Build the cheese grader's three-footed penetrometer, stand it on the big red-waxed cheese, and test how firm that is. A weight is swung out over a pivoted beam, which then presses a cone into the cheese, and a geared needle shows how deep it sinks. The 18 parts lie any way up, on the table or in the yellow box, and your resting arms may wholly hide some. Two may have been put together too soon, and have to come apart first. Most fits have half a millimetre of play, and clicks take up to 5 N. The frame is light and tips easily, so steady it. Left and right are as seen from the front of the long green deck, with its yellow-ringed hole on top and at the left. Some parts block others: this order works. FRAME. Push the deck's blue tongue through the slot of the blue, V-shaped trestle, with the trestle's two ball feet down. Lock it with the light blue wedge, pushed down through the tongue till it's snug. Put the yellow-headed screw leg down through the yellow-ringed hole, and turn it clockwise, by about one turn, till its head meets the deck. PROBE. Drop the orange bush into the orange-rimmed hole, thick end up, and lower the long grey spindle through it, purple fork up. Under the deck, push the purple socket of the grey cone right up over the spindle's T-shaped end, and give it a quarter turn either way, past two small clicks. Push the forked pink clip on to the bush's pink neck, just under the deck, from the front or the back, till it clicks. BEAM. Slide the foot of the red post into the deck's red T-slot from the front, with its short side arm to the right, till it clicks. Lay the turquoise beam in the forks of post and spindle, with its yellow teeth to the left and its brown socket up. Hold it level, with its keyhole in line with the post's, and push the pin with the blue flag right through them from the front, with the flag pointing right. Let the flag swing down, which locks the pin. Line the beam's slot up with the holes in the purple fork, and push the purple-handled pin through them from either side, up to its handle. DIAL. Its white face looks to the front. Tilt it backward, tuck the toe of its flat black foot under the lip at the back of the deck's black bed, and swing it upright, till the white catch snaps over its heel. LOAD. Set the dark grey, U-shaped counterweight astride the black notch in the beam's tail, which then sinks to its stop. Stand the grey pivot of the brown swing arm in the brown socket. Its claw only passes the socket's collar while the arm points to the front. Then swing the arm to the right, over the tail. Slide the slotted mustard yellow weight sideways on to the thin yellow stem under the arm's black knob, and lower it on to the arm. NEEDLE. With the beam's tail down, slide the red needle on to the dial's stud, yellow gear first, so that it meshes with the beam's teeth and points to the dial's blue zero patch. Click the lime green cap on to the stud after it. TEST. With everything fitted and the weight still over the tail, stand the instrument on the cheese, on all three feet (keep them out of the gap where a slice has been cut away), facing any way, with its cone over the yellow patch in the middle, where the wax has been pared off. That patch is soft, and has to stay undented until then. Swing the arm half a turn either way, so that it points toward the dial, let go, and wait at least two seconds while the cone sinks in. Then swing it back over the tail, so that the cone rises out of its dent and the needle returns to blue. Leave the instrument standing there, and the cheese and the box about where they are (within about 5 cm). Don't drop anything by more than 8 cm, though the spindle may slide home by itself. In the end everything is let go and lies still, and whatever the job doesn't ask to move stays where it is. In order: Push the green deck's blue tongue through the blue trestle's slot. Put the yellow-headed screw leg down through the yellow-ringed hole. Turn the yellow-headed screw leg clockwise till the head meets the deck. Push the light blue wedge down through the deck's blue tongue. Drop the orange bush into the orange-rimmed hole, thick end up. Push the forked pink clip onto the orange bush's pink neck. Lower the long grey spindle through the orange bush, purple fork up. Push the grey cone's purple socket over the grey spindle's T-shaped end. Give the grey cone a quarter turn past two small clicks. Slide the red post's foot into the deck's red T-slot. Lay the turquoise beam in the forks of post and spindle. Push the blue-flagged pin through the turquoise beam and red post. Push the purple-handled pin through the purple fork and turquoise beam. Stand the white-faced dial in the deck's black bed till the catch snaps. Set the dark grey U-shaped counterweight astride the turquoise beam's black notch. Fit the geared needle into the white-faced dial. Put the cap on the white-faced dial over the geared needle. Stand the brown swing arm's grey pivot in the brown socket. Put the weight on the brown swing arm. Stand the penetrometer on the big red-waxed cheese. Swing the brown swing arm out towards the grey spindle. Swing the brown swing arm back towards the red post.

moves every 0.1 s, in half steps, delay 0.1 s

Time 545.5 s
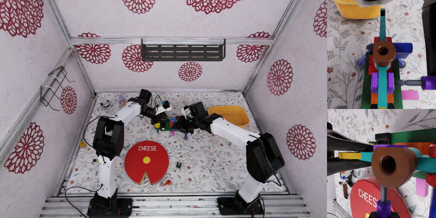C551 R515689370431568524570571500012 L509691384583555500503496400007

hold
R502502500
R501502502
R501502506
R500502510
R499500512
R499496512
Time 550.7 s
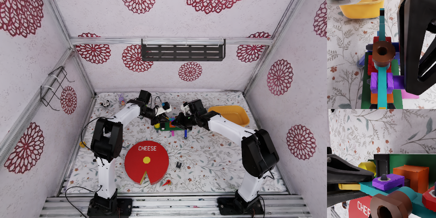C551 R515690377432567528571571502012 L508691384583556504504501400007

R517466568522514503490 L522508448473514494493
R517466568522514503490 L523508446473514492493
R507482530508506502490 L513504478487508495493
R499500494493496503490 L504502511500500498493
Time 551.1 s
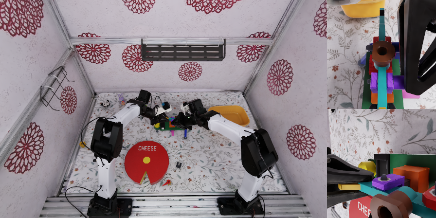C551 R514690377432567528570571502012 L508691384582557505504502400007

R501500494493498503490 L506502508
R503500497495498503490 L507502506
R503500497 L507502506
R503498497 L507502506
R503500497 L507502506
R503500497 L507502506
R503500497 L507502506
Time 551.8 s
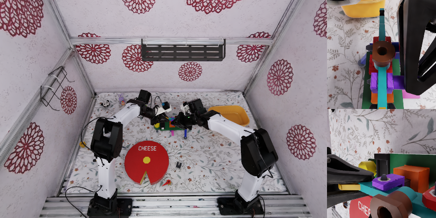C551 R514690377431567527570571501012 L508691384582557505504502400007

R501500496 L505502505
R501500496 L505502505
R501500496 L503502505
R499500496 L503500505
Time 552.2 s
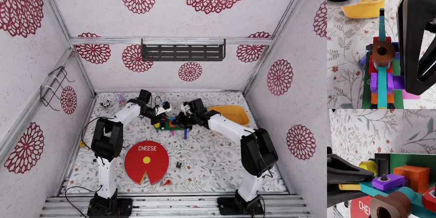C551 R515690378430567527569572501012 L509691384582557504504501400007

R499500496
R499500496
R499500496
R499500496
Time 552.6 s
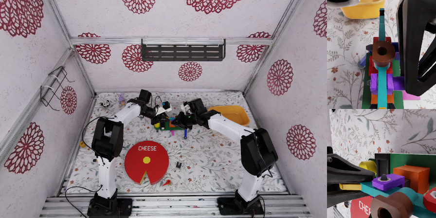C551 R515690378431567527569572501012 L509691385583556503503501400007

R499500494498500500514
R501498494500500500512 L498500501
R501498494500500500510
R500498492
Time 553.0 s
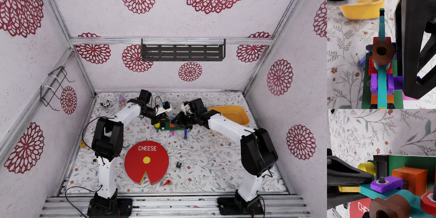C551 R515690378431567528570571500023 L509691384583556503503501400007

R496498491
R496498489
R496498489
R496498489
R496498491
R496498491
R498498491
R500500492
R501498494
R501496496
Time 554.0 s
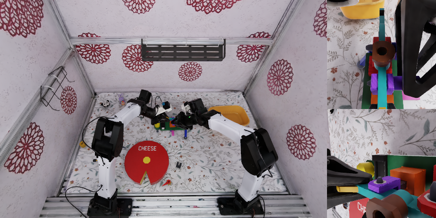C551 R515690378431567527570571500023 L509691384583556503503501400007

R500496498
hold
hold
hold
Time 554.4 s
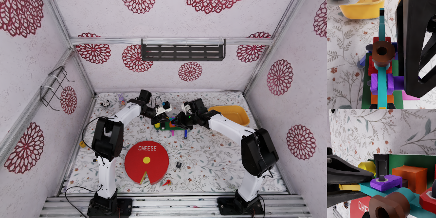C551 R515690378431567527570572501023 L509691384583556503503501400007

hold
L498500501500500500526
L498500501500500500526
L500498502500500500520
L501490504
L503486507505500497500
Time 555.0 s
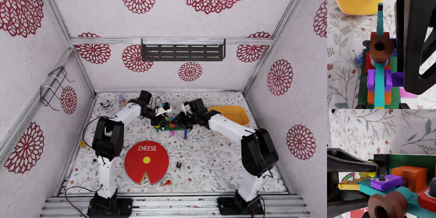C551 R515690378431567527570572500023 L509693384582557502503498400032

L503486507505500497500
L503486507505500497500
L503488505
L501490502
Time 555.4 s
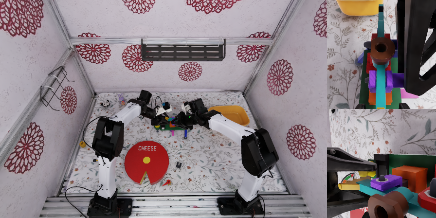C551 R515690378431567527570572500023 L509692384582557502503499400032

L501492502
L502492500
L502494500
L500494498
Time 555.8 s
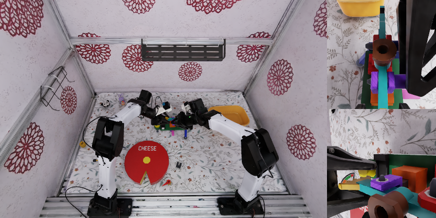C551 R515690378431567527570572500023 L509692384582557503503500400032

L500494498
L500496498
L500496498
L500496498
L500496498
L500496498
L500496498
L500496498
L500496498
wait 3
R507494497 L492494498
R513488495 L486490499
R521478490 L472482498
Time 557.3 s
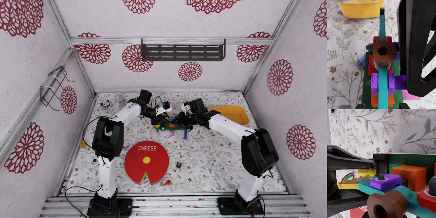C551 R516690377431567527570572500023 L509691384583556503503500400032

R527472490 L462476497
R533470489 L451470499
R536472488 L449466497
R539478466504498491500 L452466493
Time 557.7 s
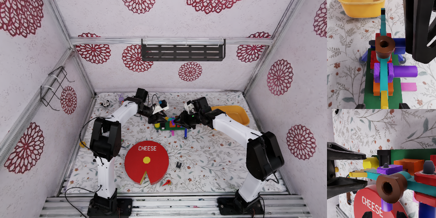C551 R519684376431566528569572500023 L504688385583556503504500400032

R543484448510500482500 L455466490500502500500
R540496444525506463500 L451486482489494510500
R533504454541512446500 L444504475479486518500
R515520473555516433500 L432522466466472531500
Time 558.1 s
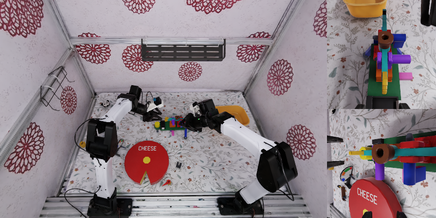C551 R525680368437570534575566503023 L497683384582556504505500400032

R512534493562522426500 L416540462455462543500
R509542523571530424500 L396556453442450554500
R502538546578536428500 L383568448435442561500
R488532569580538437500 L372576440431438566500
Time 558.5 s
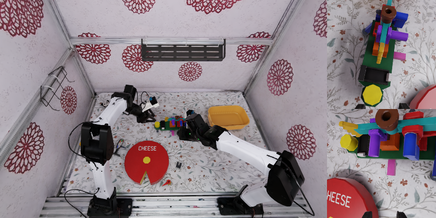C551 R523686360463575555592536514023 L487684380571570507523487404032

R476536585579538444500 L367578434430436570500
R475532589563534457500 L362576431432434572500
R474518586549528472500 L359572428433434575500
R482490568536520486500 L356568423437434578500
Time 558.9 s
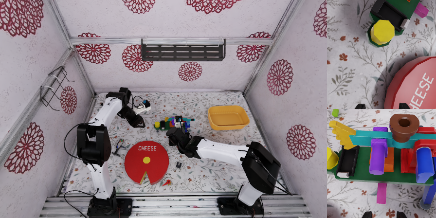C551 R518697367489562577599505510023 L470691374547588503555473421032

R483470547528512496500 L354566421438434580500
R491470529520508501500 L362564423445440580500
R493480521515506499500 L367560426449446577500
R494486517511506498500 L384556434454456567500
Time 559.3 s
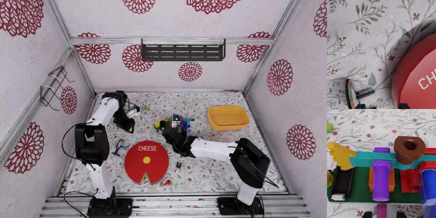C551 R516696373495555584600502505023 L452697367517598492583481448032

R494490515509504498500 L395554439457464560500
R493494511507504497500 L425544450465476543500
R497502505 L448536457472486531500
R498506501 L467526466479492522500
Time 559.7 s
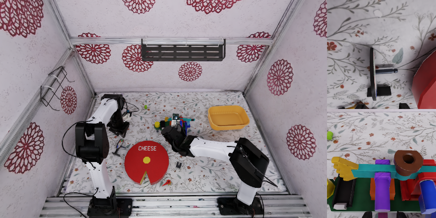C551 R516694374497551586600501503023 L441701363498598483593496464032

L472524469480496516500
L476524470480498514500
L478522472481498512500
L481520475481500510500
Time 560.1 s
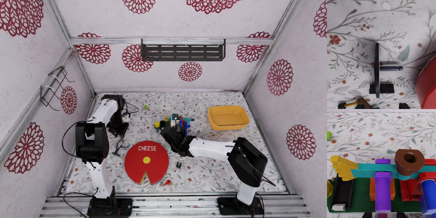C551 R516694375498551586600500502023 L439702361494598480594499466032

L488514483486500507500
L492506490493500504500
L497500495
hold
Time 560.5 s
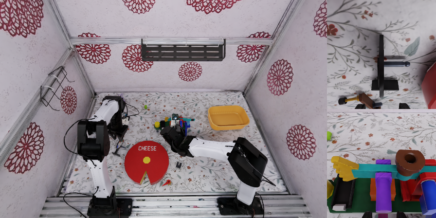C551 R516694375498551586600500502023 L437704359490596474594500467032

hold
hold
hold
R499510512500498500525 L499514496
R498516524500498500525 L498528491
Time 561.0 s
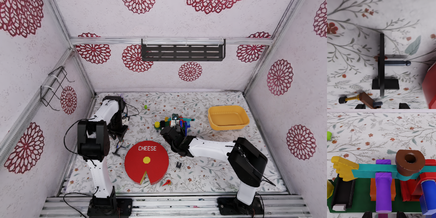C551 R516694375498551586600500503029 L437705358490596473594500467032

R498516524500498500513 L497528495
R498514528 L499524506506500499500
R501508531 L499520514511500498500
R501504531 L499518512509502498500
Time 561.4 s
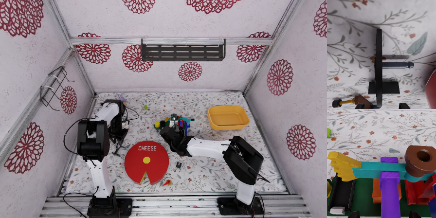C551 R514697377497551586600499504048 L437709355490595470595499467032

R502506527 L500516510508502500500
R503508523 L499514512510502500500
R503508523 L500516510508502500500
R503506521 L499510512508502500500
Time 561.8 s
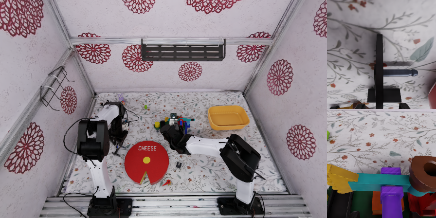C551 R514699380497550586600499504048 L436713354490595469595499468032

R503506521 L501508515509502498500
R501506523 L499512512509502498500
R502504519 L500510510508502500500
R505504515 L500506510508502500500
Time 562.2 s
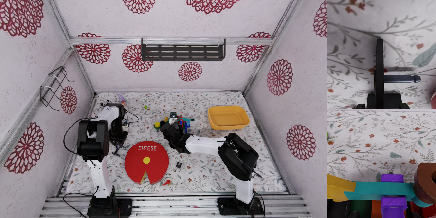C551 R514700382497550586600500504048 L436715354490595470595499468032

R506500512 L501500515508502500500
R504500509 L501498515508502500500
R504500509 L501496513506502499500
R504500509 L501496513506502499500
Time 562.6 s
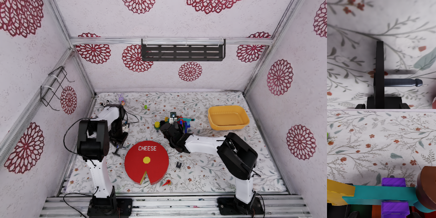C551 R514700383497550586600500504048 L436715354490595470595500468032

R504500507 L502496511506502499500
R503502505 L500496510506502499500
L501496506
L501494504
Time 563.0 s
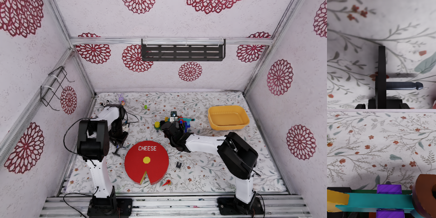C551 R515700384496550586600500504048 L436716355490596472595500468032

L500494502
L500494500
R502500499500500500472 L500494500500500500468
R502500499500500500472 L500496500500500500468
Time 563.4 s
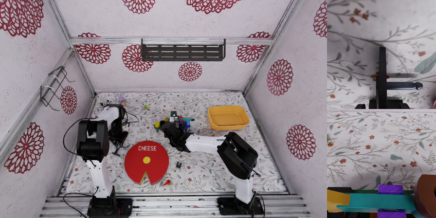C551 R514700384496550586600501504041 L436715356490596473595500467023

R502502499500500500485 L500498498500500500486
R500502498500500500489
R500502498500500500489
R500502498500500500489
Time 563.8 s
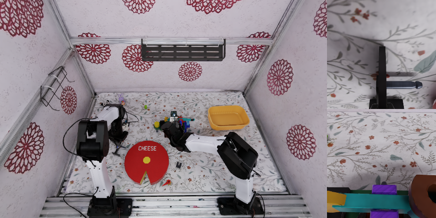C551 R514700384496550586600501504032 L436715356490596474594500467005

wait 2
L500476498
L500452498
L510428502499502494496
L518410510503504486496
L547398519508510465496
L573394523512516447496
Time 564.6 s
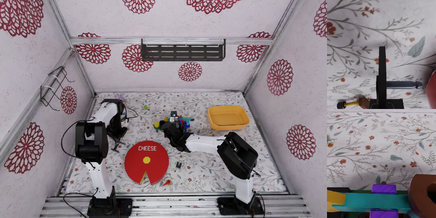C551 R514700384496550586600501504032 L437705358492597477594499466005

L599398533519524428496
L614404539523528417496
L622418543527534412496
L625426547531536409496
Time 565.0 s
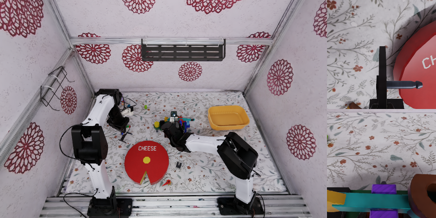C551 R514700384496550586600501504032 L449690365519597488586477454005

L625438554536538408496
L626446560540538407496
L626456568546540408496
L626464576550540407496
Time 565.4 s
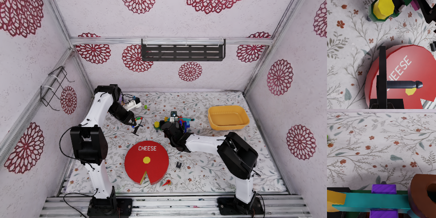C551 R514700384496550586600501504032 L465680370555584496563456436005

L626476578554540408496
L626482574556540408496
L618500566555538414496
L605510561553532420496
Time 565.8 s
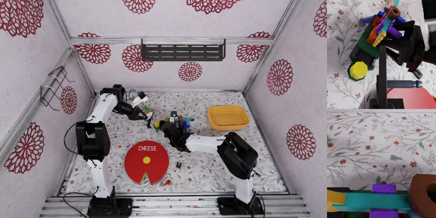C551 R514700384496550586600501504032 L481678379582557501533454417005

L580528552544526434496
L560538543535522447496
L539540534526518461496
L526542522517512471496
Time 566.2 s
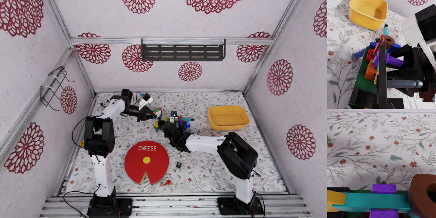C551 R514700384496550586600501504032 L491683385594535499512464408005

L516528512511508480496
L513516507508506483496
L513506507506506485496
L511508505503506486496
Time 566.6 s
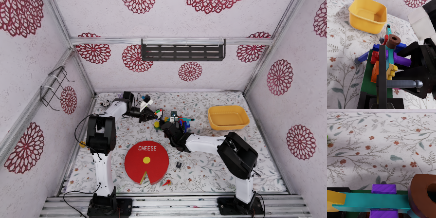C551 R514700384496550586600501504032 L492687387595531499509469405005

L512508503501506488496
L512510501499506487496
L510510500498506489496
L508504500500504492496
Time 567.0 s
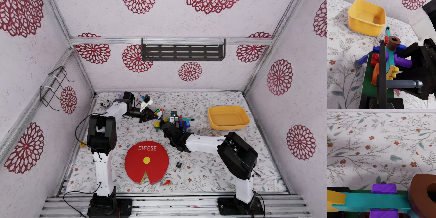C551 R514700384496550586600501504032 L493687387596527498507469405005

L504498501
L501492502
L500494502
L500496502
